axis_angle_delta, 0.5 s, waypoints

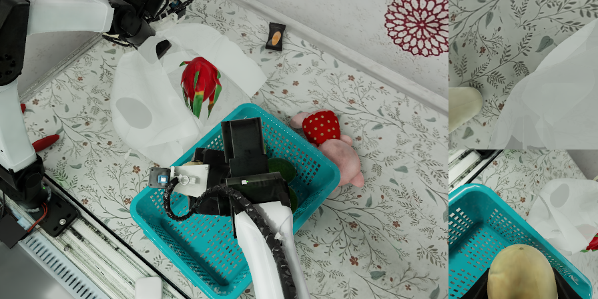R 202 13 159, 2 66 -75, 77 47 43, 58. L 446 351 65, 46 19 -87, -12 -96 -27, 3. Camera 7 -204 795, 38 30 -88, 62 -79 0

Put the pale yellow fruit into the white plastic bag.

right position: 4.6 4.4 3.4; rotation: 0.06 0.34 -0.94 37.9; gripper: 3.8
left position: 0.0 0.0 0.0; gripper: 0.0
